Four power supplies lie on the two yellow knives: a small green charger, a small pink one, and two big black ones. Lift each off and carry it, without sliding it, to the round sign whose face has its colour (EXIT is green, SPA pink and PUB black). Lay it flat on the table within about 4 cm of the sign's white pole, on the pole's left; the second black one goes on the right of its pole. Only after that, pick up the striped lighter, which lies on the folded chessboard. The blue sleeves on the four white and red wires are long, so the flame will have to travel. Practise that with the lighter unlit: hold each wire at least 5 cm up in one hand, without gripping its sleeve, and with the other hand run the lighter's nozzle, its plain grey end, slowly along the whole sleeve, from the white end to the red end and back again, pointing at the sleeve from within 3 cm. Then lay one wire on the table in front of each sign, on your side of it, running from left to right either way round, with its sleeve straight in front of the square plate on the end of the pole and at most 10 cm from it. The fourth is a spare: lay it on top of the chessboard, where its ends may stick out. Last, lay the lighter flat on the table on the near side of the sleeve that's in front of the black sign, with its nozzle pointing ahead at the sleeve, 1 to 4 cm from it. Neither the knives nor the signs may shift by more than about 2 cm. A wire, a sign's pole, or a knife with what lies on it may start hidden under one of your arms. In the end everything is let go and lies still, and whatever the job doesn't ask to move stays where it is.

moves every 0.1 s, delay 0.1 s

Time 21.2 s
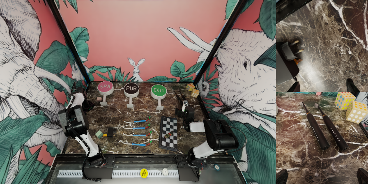C551 R601705375521548585597482486098 L404703359489599504541501591063

L490487475502479504500
L491488477502481504500
L492489479501483504500
L492489478501483504500
L492489480501485505500
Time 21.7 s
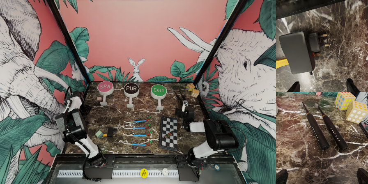C551 R601705375521548585597482486098 L402703351489599502519500598063

L493488482500487505500
L494489484500490505500
L494489485500491504500
L494490484500491504500
L494489484500491504500
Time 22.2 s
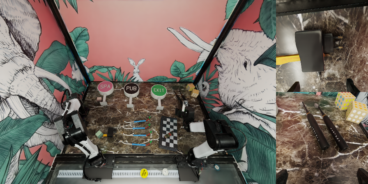C551 R601705375521548585597482486098 L401703346488599500507501600063

L495489487500493504500
L496489489500494504500
L497489491500496504500
L497489491500497504500
L497489492500498504500
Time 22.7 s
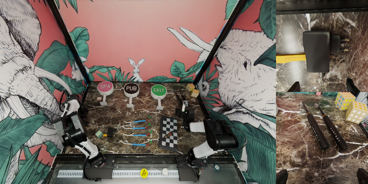C551 R601705375521548585597482486098 L400703345488599500502500600063

L497489492500498504500
L497491493499498504500
L499495494
L500499495
L501501498
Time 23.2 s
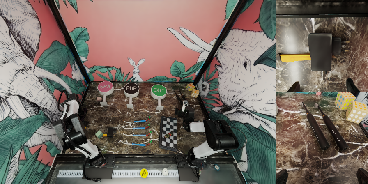C551 R601705375521548585597482486098 L399700343484599500499500600063

hold
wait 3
L499504501
L498508500
L494522501500501499500
L491535503
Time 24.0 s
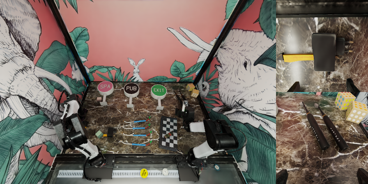C551 R601705375521548585597482486098 L400701342485599498499502600063

L490533505
L492533507
L494529510503503501500
L495526510503503501500
L496524508503502500500
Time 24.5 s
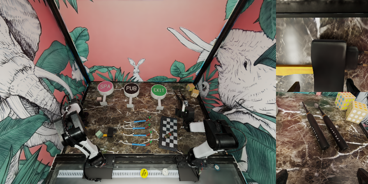C551 R601705375521548585597482486098 L398712341485599497498503600063

L496517508503502500500
L496512507502502500500
L497509507
L497508505
L498507504501502499460
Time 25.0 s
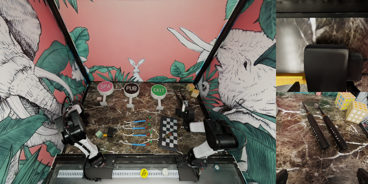C551 R601705375521548585597482486098 L398716342484599499499501600063

L498506504501502499460
L499506503500502499460
L499505502500502499460
L499505502500502499460
L499505503500501499460
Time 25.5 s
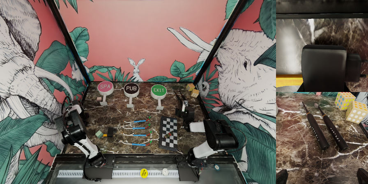C551 R601705375521548585597482486098 L398716342484599499499501600042

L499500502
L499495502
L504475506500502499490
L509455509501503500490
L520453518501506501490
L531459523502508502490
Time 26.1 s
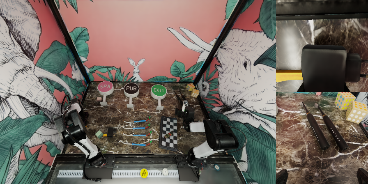C551 R601705375521548585597482486098 L398712343485599498502502600041

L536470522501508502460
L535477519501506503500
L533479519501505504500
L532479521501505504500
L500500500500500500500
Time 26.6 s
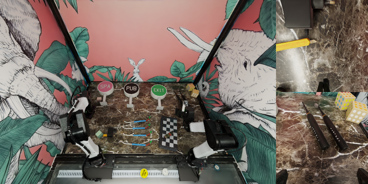C551 R601705375521548585597482486098 L414703355483598503519500598000

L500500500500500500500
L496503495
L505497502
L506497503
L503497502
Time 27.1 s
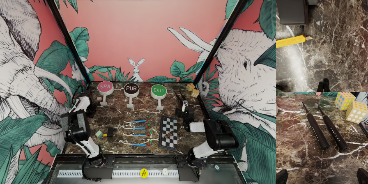C551 R601705375521548585597482486098 L413703354483599502518501598000

L503497502
L503497502
L499497500501500502540
L494497499502500504540
L484497494503500510540
L474497489504500516527
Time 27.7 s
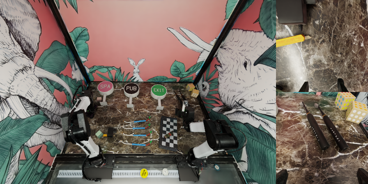C551 R601705375521548585597482486098 L413704354481598503519501598046

L467495486505500521520
L460491488508499524507
L457492491508499524500
L457493493508499524500
L458504500507500519500
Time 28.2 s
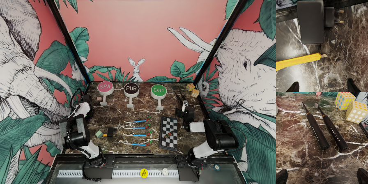C551 R601705375521548585597482486098 L404706347462593505519503598065

L460514504506500515500
L468512508506500511500
L474516509504500508500
L477518510503501506500
L478518508503500504500
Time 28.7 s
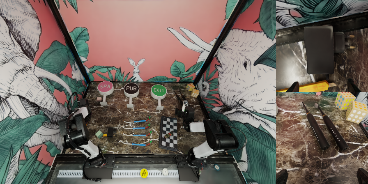C551 R601705375521548585597482486098 L394712347452587507519502598065

L480518506502500504500
L485512505503500503500
L489508505503501503500
L492504503502500502500
L494502502
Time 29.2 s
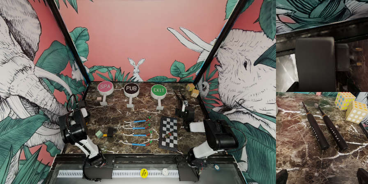C551 R601705375521548585597482486098 L388718348450586509519501598065

L495502501
L495501500
L496500501501500501460
L497500500501500501460
L499501500501500501460
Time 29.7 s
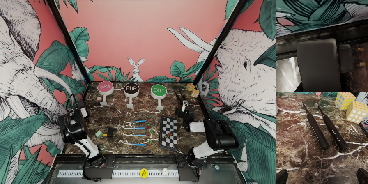C551 R601705375521548585597482486098 L387719348449586509519501598043

L499501500501500501460
L499500500500500500460
L500500499500500500460
L500495499
L500490499
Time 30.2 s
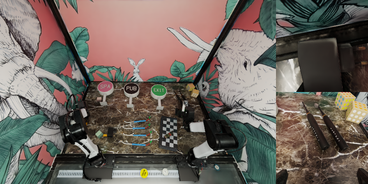C551 R601705375521548585597482486098 L387719349449585510519501598043

L504469501500503500490
L507449503500506500490
L514445511501513500490
L519451520503519501490
L527469520501524500490
L532480518499526499490
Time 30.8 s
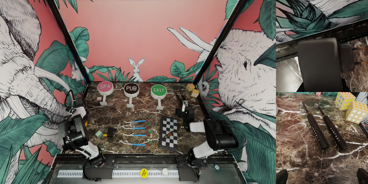C551 R601705375521548585597482486098 L390706351450585515530501595043

L531481520500527499490
L531478521502528500490
L531478521502529500490
L532478521502529500490
L533479521503529500490
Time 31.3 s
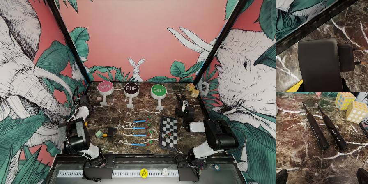C551 R601705375521548585597482486098 L402702358459586530562502579043

L533478522503529500490
L533476523504530500490
L533474525504530500490
L533473526505530500490
L533471528506530500490
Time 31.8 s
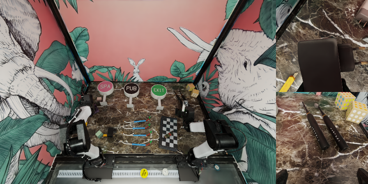C551 R601705375521548585597482486098 L413701363473588539585503553043

L534475528506530499490
L534478527506530499490
L535481527506530499490
L536484527505530499490
L536486528505530499490
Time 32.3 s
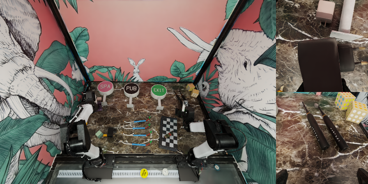C551 R601705375521548585597482486098 L422698369487587547597502525043

L536485529505531498490
L536484528505531498490
L537484527505531498490
L539484525505531498490
L540485524504531497490
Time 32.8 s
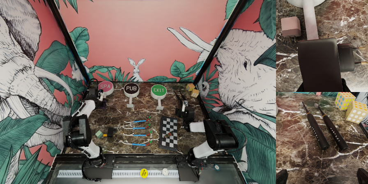C551 R601705375521548585597482486098 L433698378505588548599501488043

L540486523504531497490
L539486522504531497490
L540486520504531497490
L540486520503532496490
L541486519503532496490
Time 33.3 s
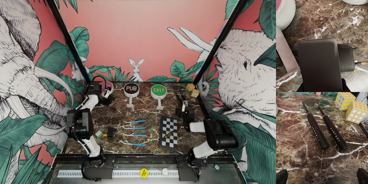C551 R601705375521548585597482486098 L442697385520588544591501458043

L541487518503532496490
L541487515502532496490
L542488514502532495490
L541488513501531495490
L538488509501528495490
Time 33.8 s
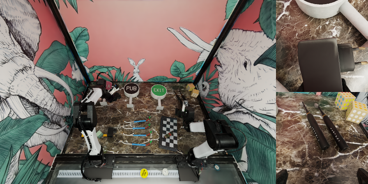C551 R601705375521548585597482486098 L453697394534587535570501429043

L533488505500523495490
L529488502500520494490
L526489501500517494490
L525490501500515494490
L524490500499514494490
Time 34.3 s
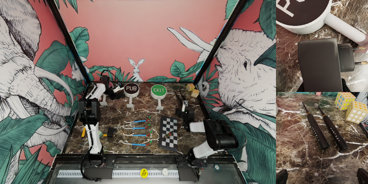C551 R601705375521548585597482486098 L459697398541588526552501415043

L524489500499513494490
L520488499500510494490
L520489498499509494490
L521489499499510494490
L520489501500509494490
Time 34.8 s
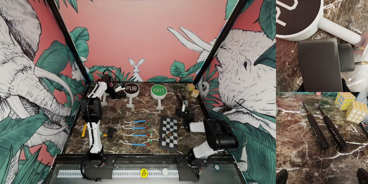C551 R601705375521548585597482486098 L463697400543588520542500409043

L518490498500507493490
L516490495499505493490
L515489496499504493490
L514489497500503494490
L514489498500503494490
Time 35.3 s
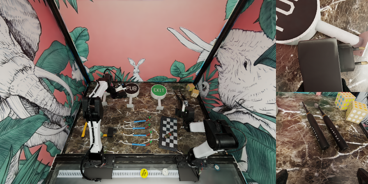C551 R601705375521548585597482486098 L464697400545588518538500408043

L513490499500503494490
L510492500500502495490
L506496499500501497490
L502501499
L500502499
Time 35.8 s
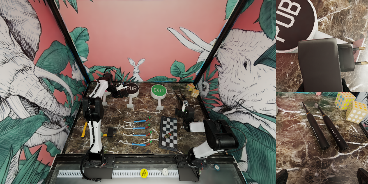C551 R601705375521548585597482486098 L467693401550585518536499407043

L499503499
L499503499
L499503499
L499503499
L499503499
L499503498
L499503498
L499502499
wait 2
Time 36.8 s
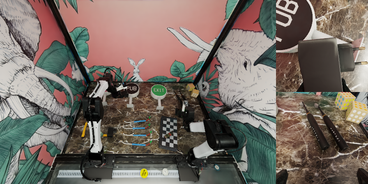C551 R601705375521548585597482486098 L467694400550585517536498407043

hold
L497502502500501501490
L495505503500503501490
L489518506500507501490
L484526510501512501490
L484521509502510500490
L487525506502508499490
L494526502503505499490
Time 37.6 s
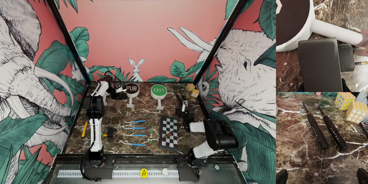C551 R601705375521548585597482486098 L464705402549586511528496404043

L499524502504504498490
L500527501503503498490
L500525504503502498490
L501519506504502498490
L501515505503501498490
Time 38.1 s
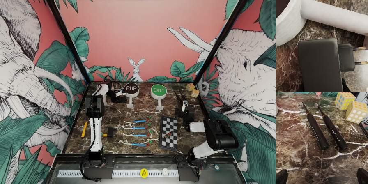C551 R601705375521548585597482486098 L463715401549586509525496403043

L501508505503501498490
L500503504502501498490
L501501503
hold
hold
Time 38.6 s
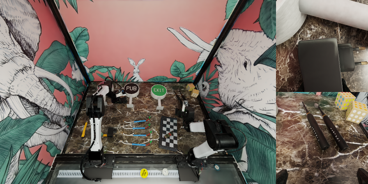C551 R601705375521548585597482486098 L463718401550586510524497403043

hold
L500500502501500498516
L499499501501500499516
L499499501501500499515
L498500500
L498501499
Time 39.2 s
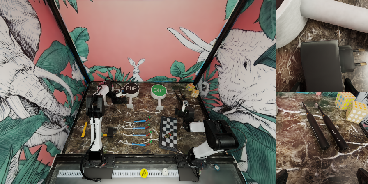C551 R601705375521548585597482486098 L463718402552585511524498403058

L498501499
L499497498
L499493499
L499480499
L499467500
L500449502
L500437502
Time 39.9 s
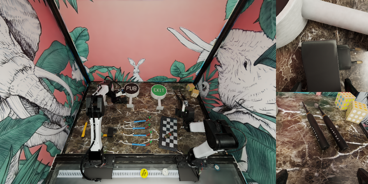C551 R601705375521548585597482486098 L463715402552585510524497403058

L500443498
L500452494
L500468491
L500476492
L500481494
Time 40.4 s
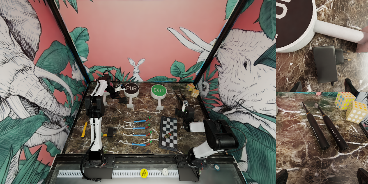C551 R601705375521548585597482486098 L463702403552585510524497403058

L500481497
L500481499
L500481500
L500481501503500501500
L500484501503500501500
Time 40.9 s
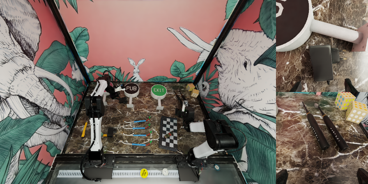C551 R601705375521548585597482486098 L463700402552585509524496403058

L500489501
L500497500
L500503500
L500505500
L500505500
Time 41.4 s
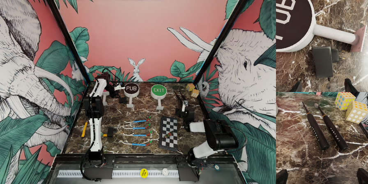C551 R601705375521548585597482486098 L463696402551585511524498403058

L499505500
L499504501
L499504500
L499504500
L500504500
L500503500
L500503500
L500503500
L500503500
L500503500
L500503500
L500503500
L500503496500498500506
L499504491499495501506
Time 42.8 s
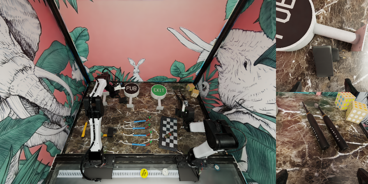C551 R601705375521548585597482486098 L463697403551585511524499403059

L496502478499489504500
L494489473501484506500
L493479470504479508500
L494477473506477509500
L493485471504475510500
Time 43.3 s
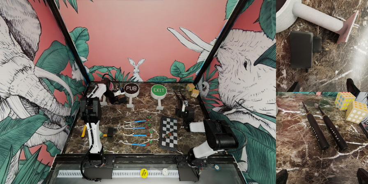C551 R601705375521548585597482486098 L461700387542590512541493409064

L492492470502474510500
L490495470500474509500
L489495468499473509500
L489493468499473509500
L489494465498473508500
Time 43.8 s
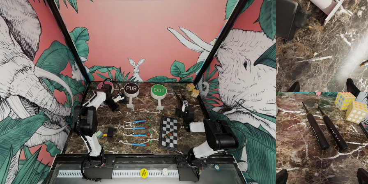C551 R601705375521548585597482486098 L459700370527595517565495424064

L489495464497473508500
L488496462496472508500
L489497461495472507500
L489498458494472507500
L488499456493472506500
